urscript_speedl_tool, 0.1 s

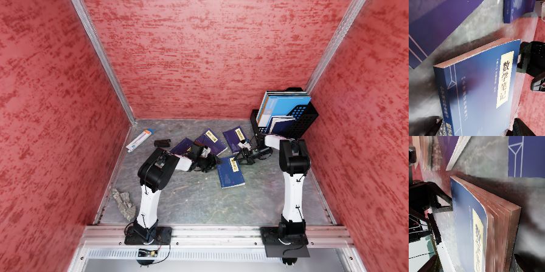R 203 848 499, -84 52 -15, 52 85 9, 60. L 88 849 473, 83 54 15, 53 -84 8, 58. Camera 883, 1 78 63, 100 -1 0

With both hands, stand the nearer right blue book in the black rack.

speedl(in_tool([0.000, -0.017, 0.012, 0.03, 0.00, 0.01]), a=5) # right
rq_move(85) # right
speedl(in_tool([0.002, 0.026, 0.007, -0.03, 0.00, 0.00]), a=5) # left
rq_move(87) # left
